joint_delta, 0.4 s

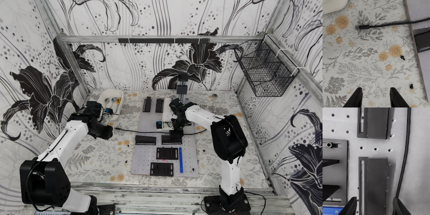R joints 25 113 84 -52 -17 -60, 345 -90 69, 2 34 -94, 100 -6 0, 46. L joints -8 88 70 -54 6 14, 334 249 146, 32 -12 -94, -37 -93 -1, 38. Camera -128 -11 869, 65 -3 -76, -7 -100 -2

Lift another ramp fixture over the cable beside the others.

R498516479539501499499 L500500500500500500499
